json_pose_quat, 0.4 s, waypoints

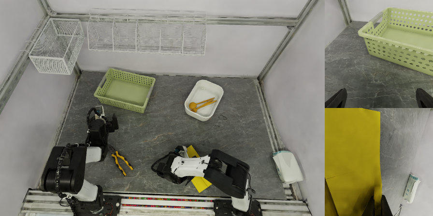R 188 -154 32, 49 -65 -58, 33 -48 81, 8. L 389 331 82, 91 18 -38, 19 -98 -2, 91. Camera -80 37 944, 53 0 -85, 3 -100 2
{"right": {"position": [0.188, -0.154, 0.032], "rotation": [0.430, 0.847, 0.273, 0.153], "gripper": 0.008}, "left": {"position": [0.389, 0.331, 0.082], "rotation": [0.062, -0.827, -0.072, -0.554], "gripper": 0.091}}

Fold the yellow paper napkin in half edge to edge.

{"right": {"position": [0.187, -0.148, 0.036], "rotation": [0.448, 0.836, 0.270, 0.167], "gripper": 0.000}}
